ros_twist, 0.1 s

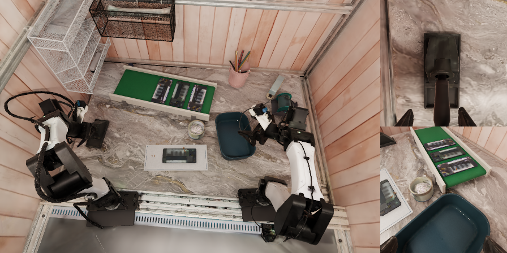R 247 -238 186, 55 67 -51, 77 -64 -2, 92. L 278 434 100, 36 -4 -93, -14 -99 -2, 48. Camera -151 0 942, 46 -2 -89, -3 -100 0

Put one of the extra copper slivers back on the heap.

right_twist: {linear: {x: 0.000, y: 0.000, z: 0.000}, angular: {x: 0.00, y: 0.00, z: 0.00}}
right_gripper: {position: 0.093}
left_twist: {linear: {x: 0.001, y: 0.000, z: -0.030}, angular: {x: 0.01, y: 0.04, z: 0.04}}
left_gripper: {position: 0.048}
